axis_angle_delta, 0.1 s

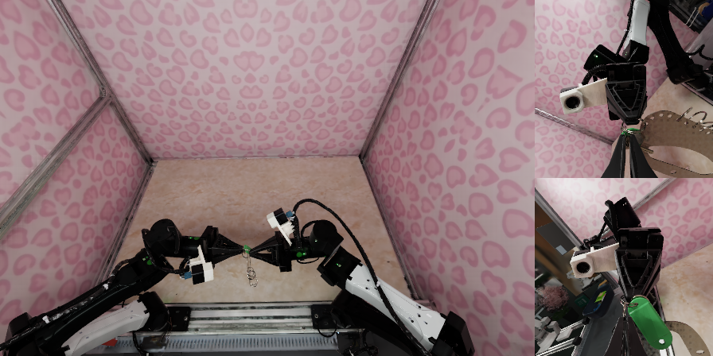R 106 -27 304, -10 99 2, 80 9 -59, 1. L 115 16 306, -7 -100 1, -55 3 -84, 5. Camera -118 -65 885, 64 0 -77, -1 -100 -1

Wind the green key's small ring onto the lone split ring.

right position: 1.1 0.0 0.0; rotation: -0.21 -0.63 -0.75 4.8; gripper: 0.0
left position: 0.7 0.2 0.9; rotation: -0.01 -0.89 0.46 5.1; gripper: 0.5
